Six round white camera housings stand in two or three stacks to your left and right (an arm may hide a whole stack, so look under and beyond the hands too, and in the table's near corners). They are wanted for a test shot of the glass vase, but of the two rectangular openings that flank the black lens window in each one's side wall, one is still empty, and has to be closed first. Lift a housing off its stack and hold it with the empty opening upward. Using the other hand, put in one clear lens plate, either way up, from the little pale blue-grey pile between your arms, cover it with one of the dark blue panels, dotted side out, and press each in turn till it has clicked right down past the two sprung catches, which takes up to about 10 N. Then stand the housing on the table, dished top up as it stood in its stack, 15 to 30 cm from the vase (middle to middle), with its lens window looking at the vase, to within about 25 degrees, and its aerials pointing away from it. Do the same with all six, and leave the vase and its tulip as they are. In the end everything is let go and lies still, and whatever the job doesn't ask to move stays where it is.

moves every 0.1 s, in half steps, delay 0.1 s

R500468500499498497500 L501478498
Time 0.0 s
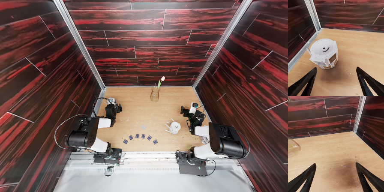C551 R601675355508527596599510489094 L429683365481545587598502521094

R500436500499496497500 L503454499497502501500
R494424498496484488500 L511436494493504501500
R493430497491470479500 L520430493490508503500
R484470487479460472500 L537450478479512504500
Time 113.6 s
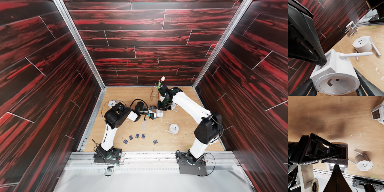C551 R535662338480598504598520494000 L537672339600505494492568427072

R505508487489500491500 L500476506509498493490
R506494485499502482500 L500488506506496496490
R507482483509506473500 L498502506
R508470481519508464500 L496514505
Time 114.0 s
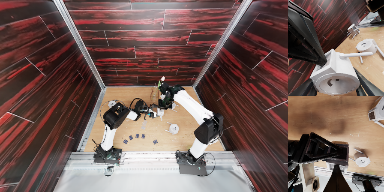C551 R535656337483598507598517495000 L537665339600500493495574433072

R508454481526512463500 L496526509492494503490
R523448470520506473500 L495538513485492509490
R539446458511500485500 L496556516479490513490
R555470440501494492500 L494570515473490519490
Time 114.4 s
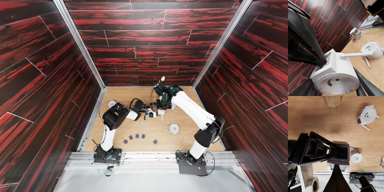C551 R535649334496598517600505496000 L538658337599493489500581442072

R564490422497488492500 L492582520469490522490
R569510416495484491500 L493586517467490523490
R550510441499488493500 L495586513469494524490
R536520448500486496540 L494584510469496522490
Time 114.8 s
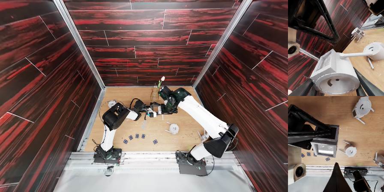C551 R544649322498599513600502502000 L538658338599492493502580440072

R529534445499484497540 L493576506474498522490
R530546432497482497534 L495558502480498518490
R520528452502486501510 L498532499487500510490
R504530454503484503505 L501514498496502505490
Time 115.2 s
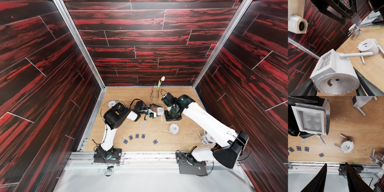C551 R549655312501600510600499509049 L537667339600500495496573431072

R494540452502484505500 L502506496
R492556436499482502500
R493540454501486503500 L501496498
R482540460502488505500 L501496498
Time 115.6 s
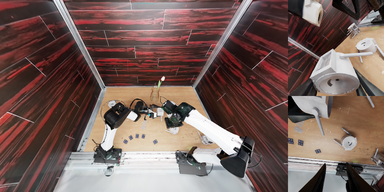C551 R548662304501600507598498518049 L537668339600502495495572430072

R473546461502488505500 L500496500
R469560449498486504500 L500496500
R475544462500492504500 L500496500
R467542469500494504500 L500496500
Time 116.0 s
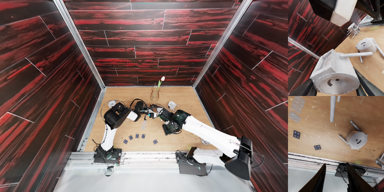C551 R545670296501600505596497528049 L537668339600502495495572431072

R458544470502494505500 L500496500
R451560461498490504500 L500496500
R465552470497494501500 L500496500
R460552477497494503500 L500496500
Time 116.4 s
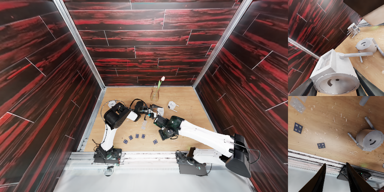C551 R538677291501600504594498535049 L537668339600502495495572431072

R453554478497492503500 L502496501
R447562472495490502500 L502496501
R460552477496492500500 L502496501
R466548484497494501500
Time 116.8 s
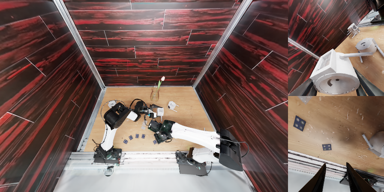C551 R530685288501600501591499541049 L537668339600501495495572431072

R472544489498496504500
R475546488499494502500
R479542487497494501500
R485534489
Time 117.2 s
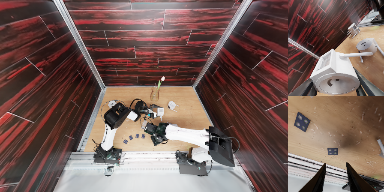C551 R526691287501600501590499544049 L537668339600501495496573431072

R492530493
R499526493
R504528491
R506530492
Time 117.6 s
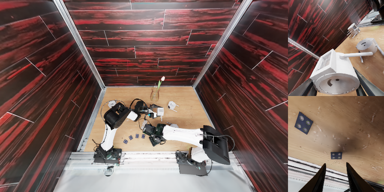C551 R524694287499600501589500545049 L537668339600501495496573431072

R506530492
R507526492498500499500
R507520492
R507514492
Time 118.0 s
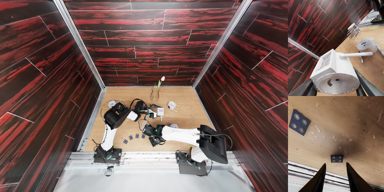C551 R524696287499600500589500545049 L537668339600501495496573431072

R507512492
R510512491
R512510492
R509508493
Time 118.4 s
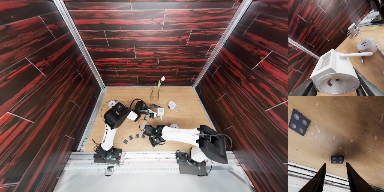C551 R524697286499600500589500545049 L537668339600501495496573431072

R504504495
hold
hold
hold
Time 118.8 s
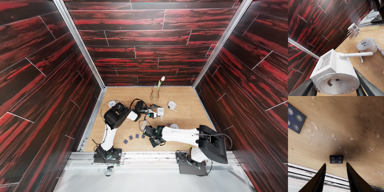C551 R525698286500600500589500545049 L537668339600501495496573432072

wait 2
R500504504500504500500
R499508508500508500500
R499512508501508498500
R500518506
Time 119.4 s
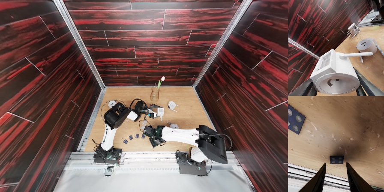C551 R524699286500600500590500544049 L537668339600501495496573432072

R500516504
R500512504
R500510504
R500506504
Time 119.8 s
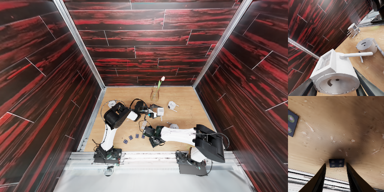C551 R524701286500600500590500543049 L537668339600501495496573432072

R501506503
R501504503
R501504503
R501504503
R501504503
R501504503
R501504503
R501504503500500500476
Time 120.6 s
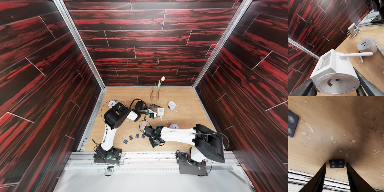C551 R524701286500600500590500543049 L537668339600501495496573432072

R501504503500500500476
R504504502500500500487
R506502502501500498493
R506502502501500498493
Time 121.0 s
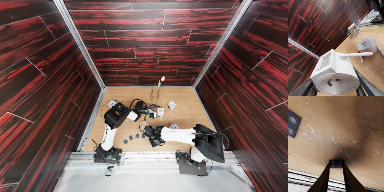C551 R524701286499600499591501542032 L537668339600501495496573432072

R504502502501500498493
R504502502
R506502502
R504502502
R504502502
R504502502
R504502502
R504502502
R504502502
R514468503501504498490
R523434507503508499490
R553404517506516500504
R572376530511520505500
R583368545513522505490
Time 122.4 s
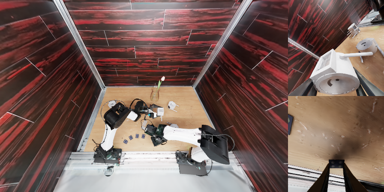C551 R530692288499600501593500536032 L537668339600501495496573432072

R590374550512522503490
R582380557511520500504
R574378563510518497500
R554376574511516500490
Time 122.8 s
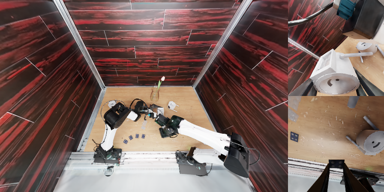C551 R543676299498600506598501518032 L537668339600501495496573432072

R538376582511514500490
R511386589511512500504
R491400591508514497500
R474422580507512499490
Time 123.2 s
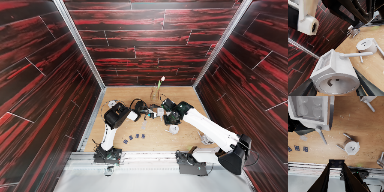C551 R545659316497599513600502506032 L537668339600501495496573432072

R468438567507512499490
R469448554507514499504
R479456537506512500500
R480472533506512500490
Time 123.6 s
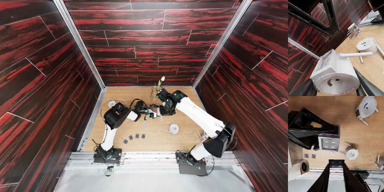C551 R539653328499599515600501501032 L537668339600501495496573431072

R484482528506510500490
R481488531506510500504
R479488530508510501500
R483482525509508504490
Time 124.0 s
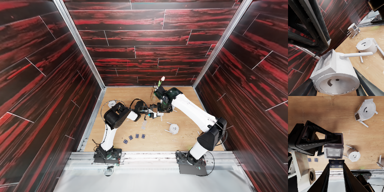C551 R536655332501599514600500496032 L537668339600501495496573431072

R488482519511504505490
R491484516511502505504
R494488515511500505500
R495494511509500504490
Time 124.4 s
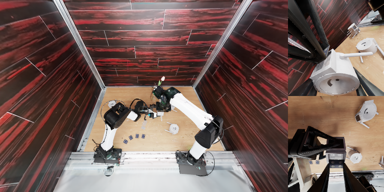C551 R535656334500599516600501494032 L537668339600501495496573431072

R498500510507500503490
R500498511506500502504
R500490511507500503500
R499486508507500503490
